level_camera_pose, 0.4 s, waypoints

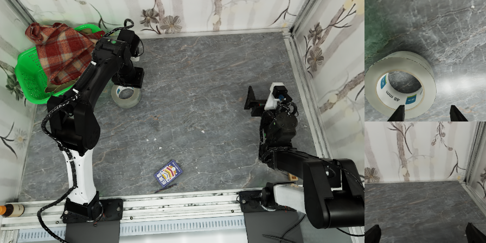R 282 704 388, -2 9 100, 100 2 2, 96. L -196 769 449, 1 99 11, 99 1 -15, 53. Camera 865, -1 93 36, 100 1 0
R570676347498509600600502502096 L451692362501599511599501485053

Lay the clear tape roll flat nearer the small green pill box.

L453708361501600508599500484052
